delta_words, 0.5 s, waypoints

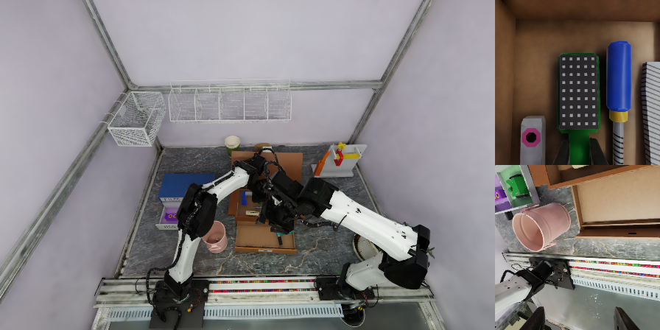R 52 643 269, -47 88 0, 86 45 -24, 55. L 83 808 457, 48 87 -5, -4 -4 -100, 15. Camera 888, -1 77 63, 100 1 0

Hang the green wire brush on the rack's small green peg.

R right 9 up 2 away 18 tipaway 25 ccw 12 tipleft 2 close 1 L right 4 up 43 near 14 tipnear 12 ccw 14 tipright 2 close 15
